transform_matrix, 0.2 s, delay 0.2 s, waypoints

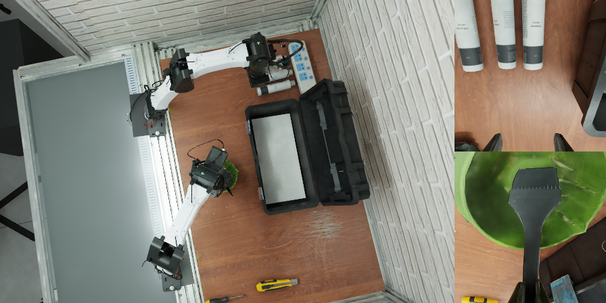R 246 -28 130, 30 -14 -94, 73 67 13, 11. L 410 345 169, 5 1 -100, 13 -99 0, 46. Camera 260 -65 1332, 1 13 -99, 99 -12 -1
right matrix: -0.613 0.731 0.298 0.246 0.729 0.670 -0.143 -0.028 -0.304 0.130 -0.944 0.130; gripper: 0.011
left matrix: 0.990 0.132 0.048 0.410 0.132 -0.991 0.006 0.345 0.048 0.001 -0.999 0.169; gripper: 0.046

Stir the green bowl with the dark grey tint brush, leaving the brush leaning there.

right matrix: -0.626 0.718 0.304 0.235 0.718 0.683 -0.135 0.002 -0.305 0.134 -0.943 0.135; gripper: 0.000
left matrix: 0.990 0.132 0.048 0.410 0.132 -0.991 0.005 0.345 0.048 0.002 -0.999 0.168; gripper: 0.047
